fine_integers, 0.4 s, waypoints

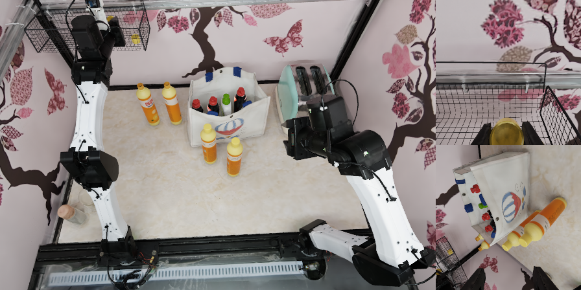R 236 -199 360, 63 29 -72, -75 -4 -67, 46. L 620 301 452, 100 -1 -8, -1 -100 0, 27. Camera -136 -8 962, 50 -1 -87, -4 -100 -2
23579,-19880,36046,-18383,15668,-4019,4558,62015,30112,45173,23122,-97,21237,2670

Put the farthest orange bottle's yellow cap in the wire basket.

23599,-19871,36067,-18369,15657,-4027,4636,62007,30098,45006,23157,3,21283,4440
